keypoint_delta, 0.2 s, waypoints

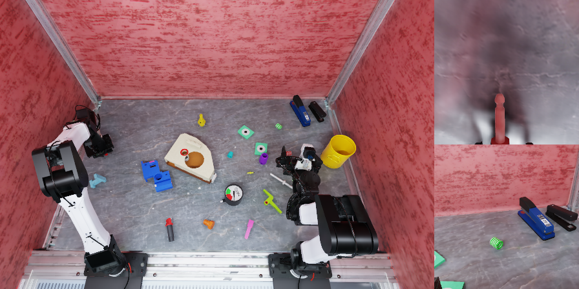R 289 780 448, 11 8 99, 99 4 -12, 95. L -479 907 515, -7 98 16, 89 -1 46, 31. Camera 924, -1 85 52, 100 1 0

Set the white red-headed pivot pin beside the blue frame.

R500500500 L500501500494501495503500501
